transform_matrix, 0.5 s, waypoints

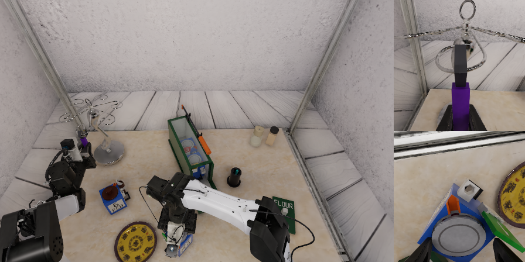R 182 47 111, -14 7 -99, 16 99 4, 71. L 473 410 217, 100 3 2, 3 -100 4, 15. Camera -75 5 863, 69 -4 -72, -4 -100 2
right matrix: -0.977 0.156 -0.145 0.182 0.147 0.987 0.067 0.047 0.153 0.044 -0.987 0.111; gripper: 0.071
left matrix: -0.021 0.030 0.999 0.473 0.042 -0.999 0.031 0.410 0.999 0.043 0.020 0.217; gripper: 0.015

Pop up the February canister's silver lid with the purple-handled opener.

right matrix: -0.975 0.157 -0.158 0.177 0.151 0.987 0.048 0.044 0.163 0.023 -0.986 0.107; gripper: 0.072
left matrix: 0.020 0.031 0.999 0.473 0.053 -0.998 0.029 0.407 0.998 0.052 -0.021 0.199; gripper: 0.000
